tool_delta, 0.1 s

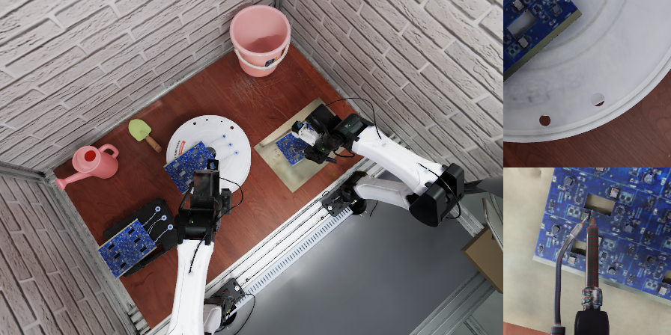R 214 816 236, -17 98 1, 63 10 77, 30. L -105 736 80, 1 94 34, 100 0 -3, 40. Camera 918, 0 98 22, 100 0 0

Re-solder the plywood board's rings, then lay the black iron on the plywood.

R519481514474508510470 L500500500500500500499
